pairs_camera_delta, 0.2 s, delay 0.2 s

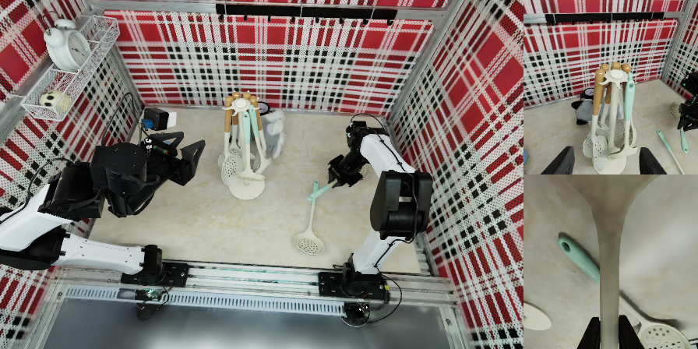R 245 30 925, -25 52 81, 61 74 -29, 13. L -153 -71 575, 45 -61 65, 89 37 -27, 54. Camera 885, 1 -56 -83

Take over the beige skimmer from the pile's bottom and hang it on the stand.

R: position x=-57 y=-4 z=-48 rotation rx=-0.5 ry=-7.3 rz=+9.8 grip=-13 | L: position x=+11 y=+10 z=-12 rotation rx=+6.1 ry=+10.2 rz=+8.3 grip=+1
